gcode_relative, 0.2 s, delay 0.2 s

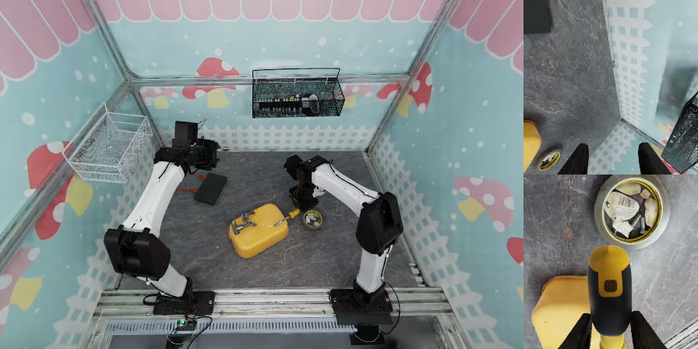R 303 -115 131, -2 1 -100, -85 -53 1, 31. L 438 200 302, 68 -35 -65, 64 -14 75, 42. Camera -124 44 880, 62 -1 -78, -1 -100 0

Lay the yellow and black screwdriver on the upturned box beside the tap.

T1 G91 G1 X-10.4 Y28.9 Z-14.8 A-0.3 B0.1 C0.1 S25.4
T2 G91 G1 X0.0 Y0.0 Z0.0 A0.0 B0.0 C0.0 S42.5
